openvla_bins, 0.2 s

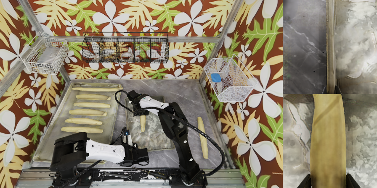R 8 134 983, 11 36 93, 99 -11 -7, 40. L -76 305 844, -8 -5 100, 99 -10 7, 9. Camera 881, 0 -63 -78

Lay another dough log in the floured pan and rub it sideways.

131 127 122 131 129 127 0 129 127 127 128 128 127 0
